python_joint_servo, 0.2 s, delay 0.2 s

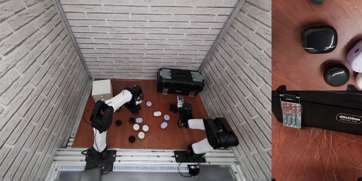R joints 5 87 22 42 2 -2, 385 -281 79, 91 4 -42, 7 -100 5, 88. L joints -33 110 89 -68 0 13, 309 101 84, 1 -1 -100, -73 -69 0, 66. Camera -121 81 877, 63 -1 -78, 0 -100 2
right.servo_j([0.091, 1.518, 0.381, 0.725, 0.028, -0.031])
right.gripper.move(0.088)
left.servo_j([-0.573, 1.928, 1.561, -1.180, -0.006, 0.226])
left.gripper.move(0.066)

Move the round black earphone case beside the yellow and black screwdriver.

left.servo_j([-0.471, 1.694, 1.255, -1.146, -0.007, 0.520])
